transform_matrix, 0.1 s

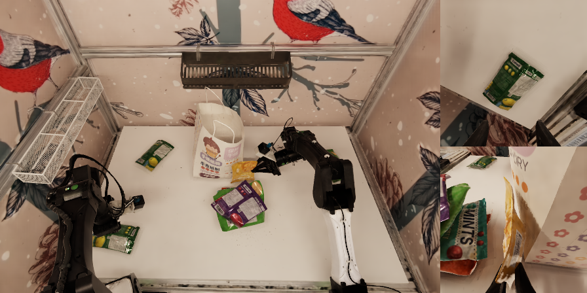R 453 -80 84, -15 89 -43, 99 17 -1, 11. L 198 379 157, 15 5 -99, -89 -43 -15, 50. Camera -120 22 909, 64 3 -77, 2 -100 -2
right matrix: -0.062 0.986 -0.155 0.453 0.422 0.166 0.891 -0.080 0.905 -0.010 -0.426 0.084; gripper: 0.011
left matrix: 0.430 -0.891 0.146 0.198 -0.903 -0.428 0.045 0.379 0.022 -0.152 -0.988 0.157; gripper: 0.050

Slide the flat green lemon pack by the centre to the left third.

right matrix: -0.061 0.990 -0.123 0.446 0.423 0.138 0.896 -0.102 0.904 0.003 -0.427 0.092; gripper: 0.010
